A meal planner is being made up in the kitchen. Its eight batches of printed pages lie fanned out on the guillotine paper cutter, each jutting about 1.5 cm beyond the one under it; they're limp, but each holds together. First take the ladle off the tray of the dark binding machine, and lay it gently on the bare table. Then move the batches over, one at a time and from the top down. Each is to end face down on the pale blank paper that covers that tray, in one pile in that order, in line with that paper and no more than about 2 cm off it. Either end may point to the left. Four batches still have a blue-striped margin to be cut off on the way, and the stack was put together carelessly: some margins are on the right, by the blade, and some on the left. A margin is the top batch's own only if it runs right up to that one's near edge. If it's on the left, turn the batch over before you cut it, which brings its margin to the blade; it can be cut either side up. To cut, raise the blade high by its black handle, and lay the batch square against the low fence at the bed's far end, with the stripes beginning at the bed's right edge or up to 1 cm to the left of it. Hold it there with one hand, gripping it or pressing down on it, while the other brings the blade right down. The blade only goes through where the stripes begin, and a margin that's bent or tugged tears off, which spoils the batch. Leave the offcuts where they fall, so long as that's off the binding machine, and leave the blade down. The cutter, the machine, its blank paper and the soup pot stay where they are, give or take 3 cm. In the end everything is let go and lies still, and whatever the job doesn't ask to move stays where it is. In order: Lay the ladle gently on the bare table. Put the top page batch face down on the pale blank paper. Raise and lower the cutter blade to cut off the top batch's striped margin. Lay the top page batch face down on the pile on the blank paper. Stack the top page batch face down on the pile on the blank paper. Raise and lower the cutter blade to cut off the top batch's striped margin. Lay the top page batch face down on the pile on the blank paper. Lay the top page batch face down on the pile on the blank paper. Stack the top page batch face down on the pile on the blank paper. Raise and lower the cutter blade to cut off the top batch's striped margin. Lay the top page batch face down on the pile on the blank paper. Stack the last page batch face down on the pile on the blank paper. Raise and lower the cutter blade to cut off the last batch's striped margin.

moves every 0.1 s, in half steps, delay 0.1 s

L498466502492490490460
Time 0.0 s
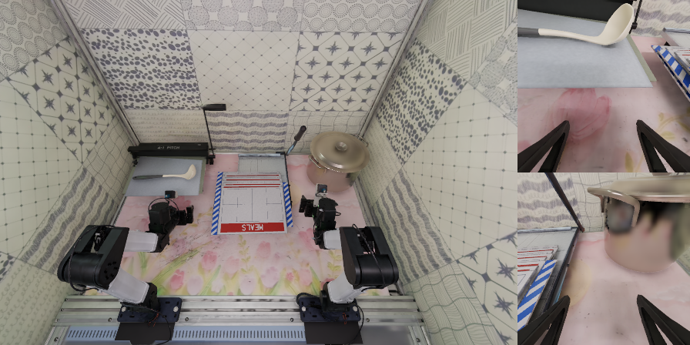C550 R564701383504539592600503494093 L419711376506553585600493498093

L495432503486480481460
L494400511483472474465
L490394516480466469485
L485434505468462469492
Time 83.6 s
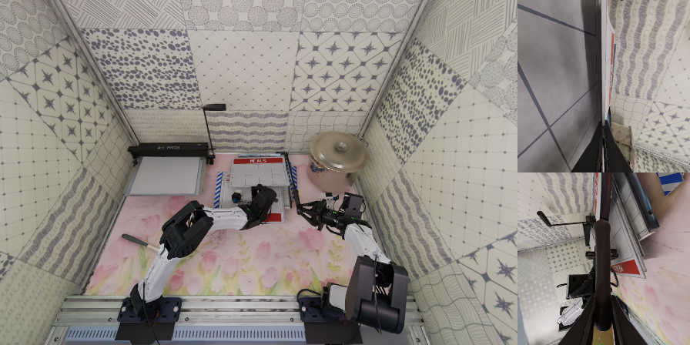C550 R540685357419531549520594473022 L504700397501533594497406533002

R499578475525498487500
R499570477520496490500
R498566481520496492500
R497556485517496495500
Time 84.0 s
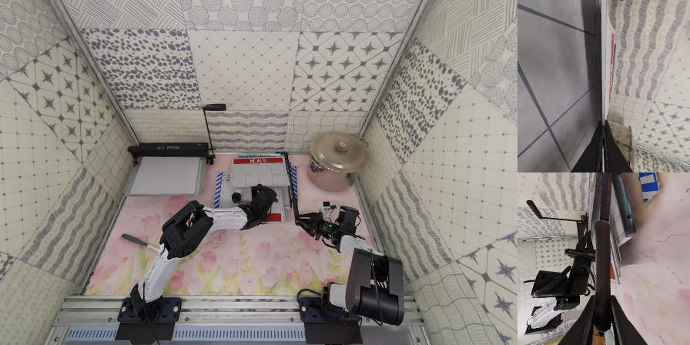C550 R540698354421531553527595485022 L504700397501533594497406533002

R499550485515498495500
R498526489511498498500
R498520491508498500500
R498520491506498501500
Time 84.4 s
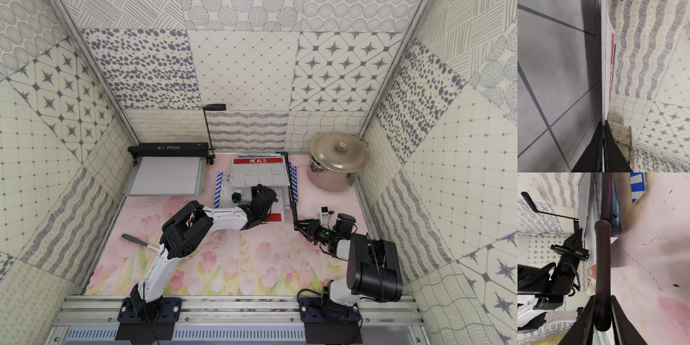C550 R540705353422530555531595492022 L504700397501533594497406533002

R498522491506498501500
R498518491
R498512491504498503500
R498510491
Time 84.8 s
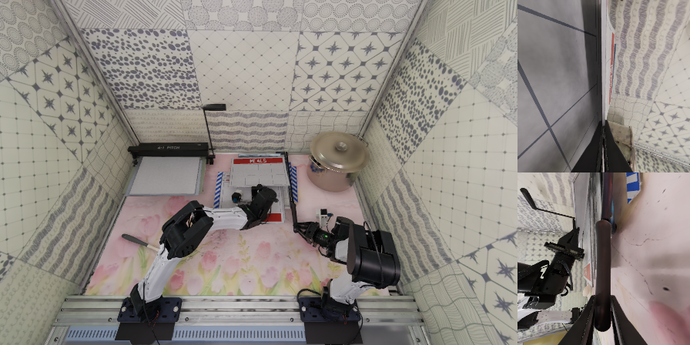C550 R540709353422529556532595496022 L504700397501533594497406533002

R498512491502498502500
R498512491501498504500
R498510491501498504500
R498504491
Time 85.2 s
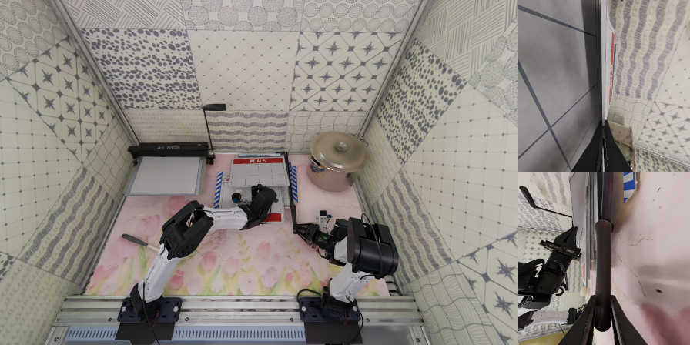C550 R540711353422527556532595499022 L504700397501533594497406533002

R498504491
R498504491
R498504491
R498504491
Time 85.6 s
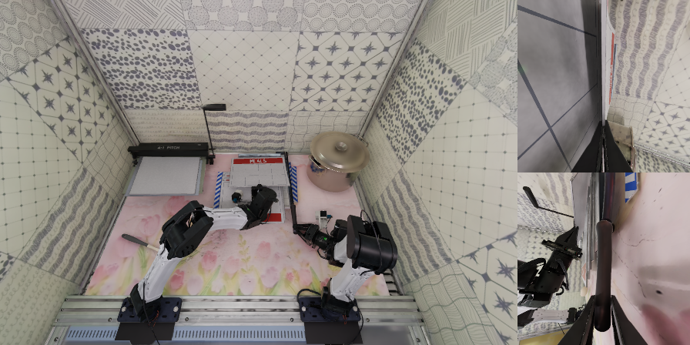C550 R540711353422526557532595500023 L504700397501533594498406533002

R498504491
R498504491
R498504491
R498504491
R498504491
R498504491496498501514 L497472487515500499498
R498504491496498501509 L495444476529500500498
R497502493493500505505 L488422459536502505498
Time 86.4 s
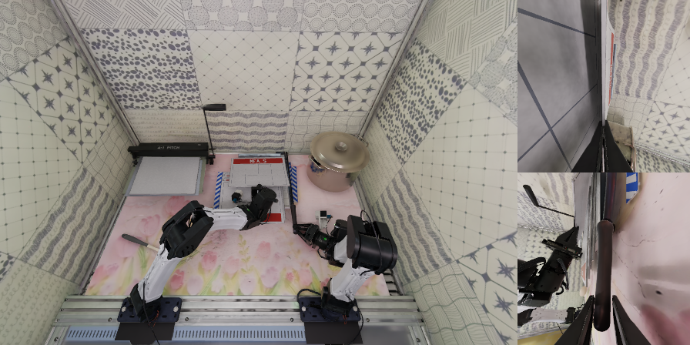C550 R540712352422527556533594502034 L503700396500530595499405530002

R497500495492500507500 L488398449537502510498
R498498498493500505500 L493394454533502509498
R498498498493502505500 L488384459531502517498
R500498500495502503500 L478388461527504528498
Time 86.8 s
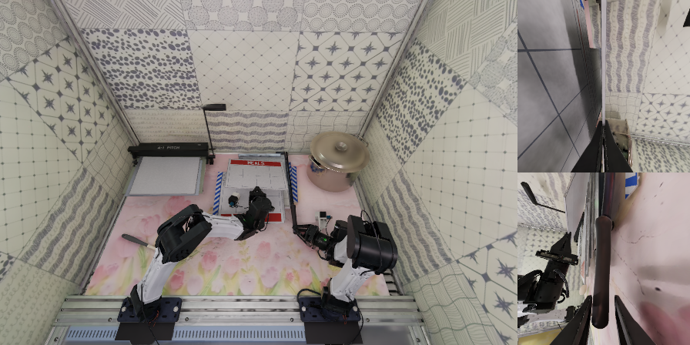C550 R540712352421527555532595499032 L501692389501518598509402517002

L469406465520504539498
L470416469517504544498
L472428476514504548498
L472440478512504551498
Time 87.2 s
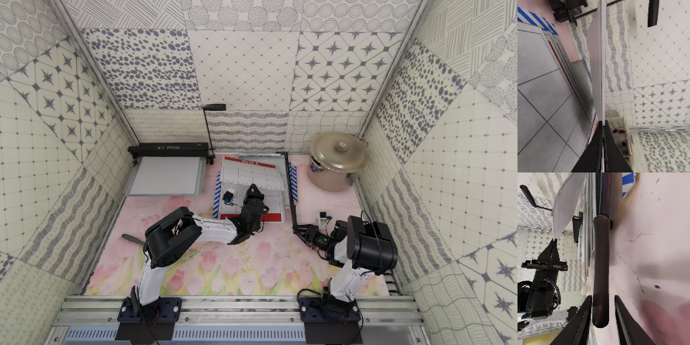C550 R540712352421527555531595497032 L496682385500511599531406510002

L472446480510504551498
L469446481510504551498
L466444485508504551498
L462444486507502553498
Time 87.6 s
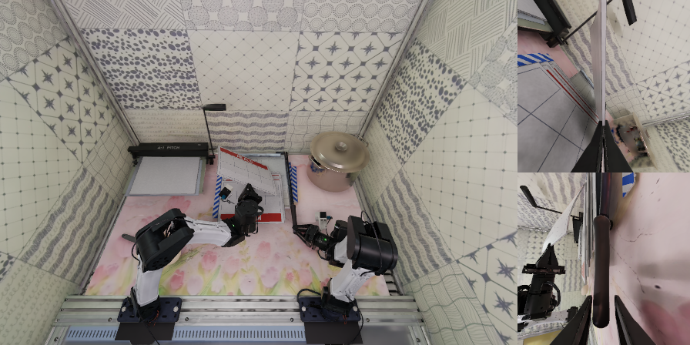C550 R540712352421527556531595498032 L492679382499509600557418508002

L456442487507504553498
L445442488505502552498
L433438490505504552498
L426434491503504552498
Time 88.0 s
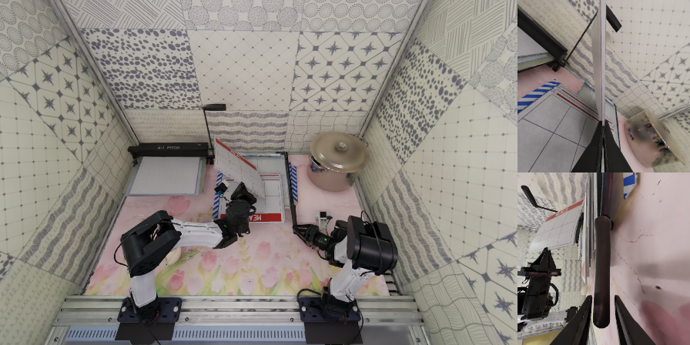C550 R540712352421527556531595498032 L483672381497507600577436507002

L451450492502506539498
L452456494502506537498
L449466491500508541498
L449472491498508538498
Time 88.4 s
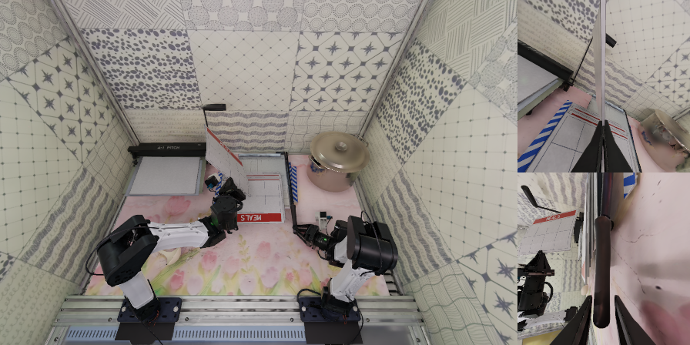C550 R540712352421527556531595498032 L473666380495506600588453507002

L438460493500508537498
L438456493500510537498
L442466492498510536498
L440468492500510539498
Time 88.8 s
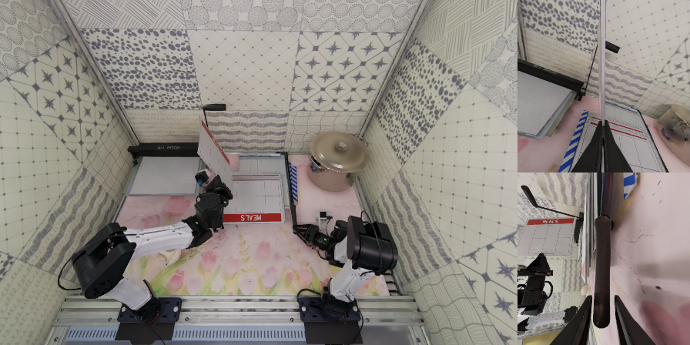C550 R540712352421527556531595498032 L461660380493506600595470508002

L439474491499510543498
L446482493498510538498
L442482494498510540498
L440484496499512545498
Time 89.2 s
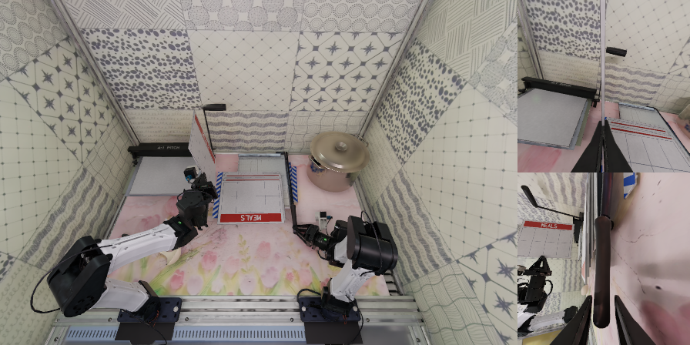C550 R540712352421527556531595498032 L449657379492506600599488509002

L458492495498512536498
L456494497500514539498
L451494500499514543498
L462494498499514535498
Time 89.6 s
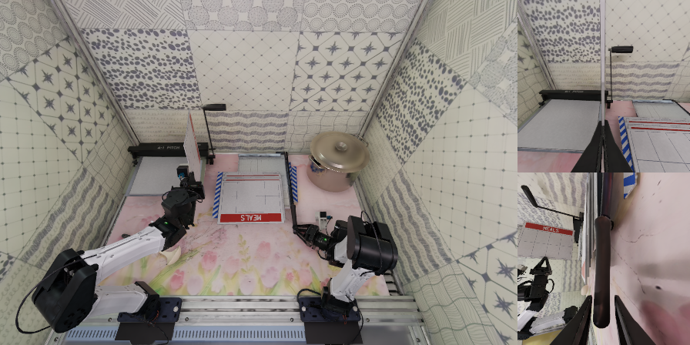C550 R540712352421527556531595498032 L438658380492507599599509508002

L455490501501512535498
L454492503502514539498
L463496502501514533498
L456494505502514537498
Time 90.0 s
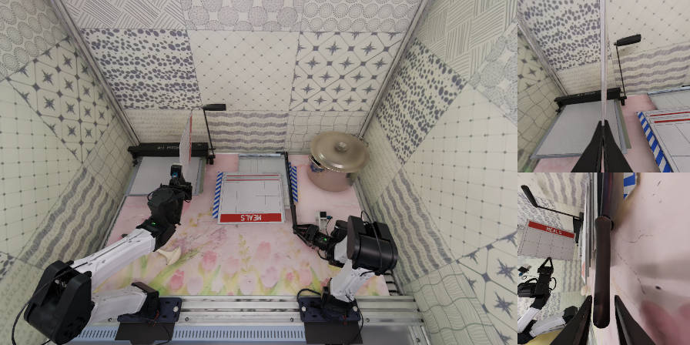C550 R540712352421527556531595498032 L426659381489509599596528508002

L454490507502516539498
L466488505504514531498
L462488506505514536498
L463490509504516542498
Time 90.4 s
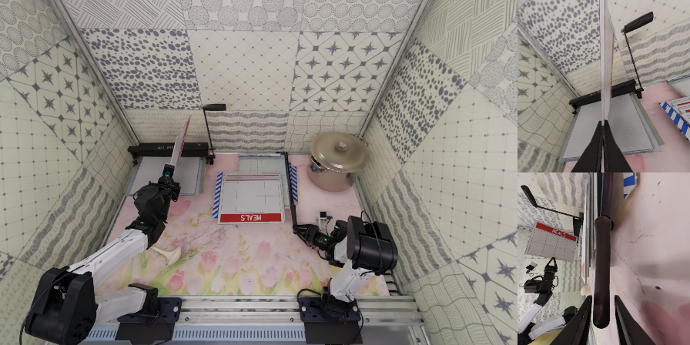C550 R540712352421527556531595498032 L418660383490510599589545505002

L452494512502516549498
L452496516503516554498
L472500519501518555498
L482498519503518556498
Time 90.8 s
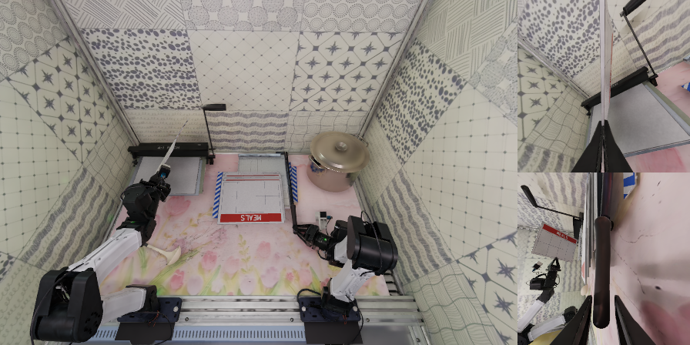C550 R540712352421527556531595498032 L406663385488512599576565501002

L490490516507518557498
L490488516508516557498
L490490516508516557498
L492494517507514557498
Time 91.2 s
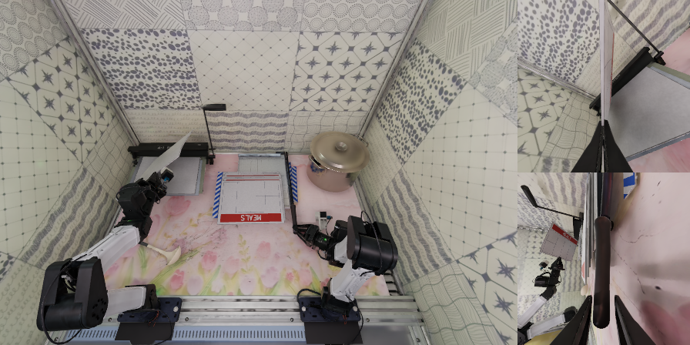C550 R540712352421527556531595498032 L402666387491513599555583494002

L493498515507514557498
L493500515507512557498
L493506515508512557498
L491514514506512559498
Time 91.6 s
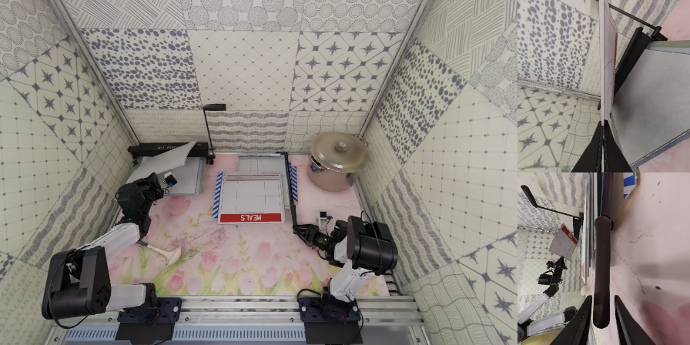C550 R540712352421527556531595498032 L399670390491514599530595489002

L493534513505512556498
L493544513505512554498
L501556504506510538498
L505566497505508526498
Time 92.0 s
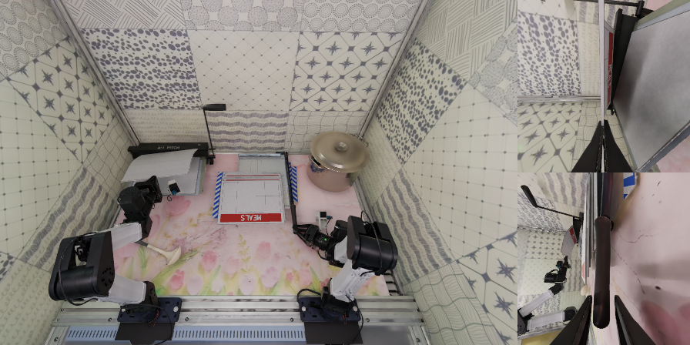C550 R540712352421527556531595498032 L397680391492515599505599486002

L504546493505506513498
L501526494509504506498
L502506498514502503498
L504504499514502501498
